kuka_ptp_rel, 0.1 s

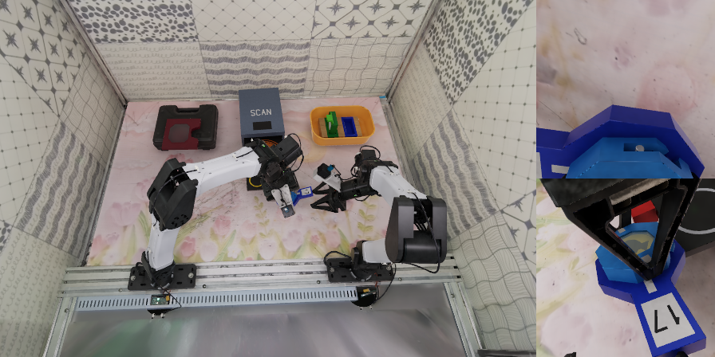R joints -3 77 41 -54 -55 -73, 201 -179 114, 4 82 -57, 94 -22 -25, 52. L joints -56 117 96 -54 11 110, 226 -85 100, -3 -33 -94, -23 92 -31, 62. Camera -187 -10 941, 49 -2 -87, -4 -100 0

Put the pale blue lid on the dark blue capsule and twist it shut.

R: PTP_REL {A1 0.45, A2 -1.30, A3 0.95, A4 0.36, A5 0.71, A6 4.25}
L: PTP_REL {A1 0.76, A2 -0.61, A3 -0.32, A4 1.24, A5 0.93, A6 0.29}
L: GRIP(51.2)
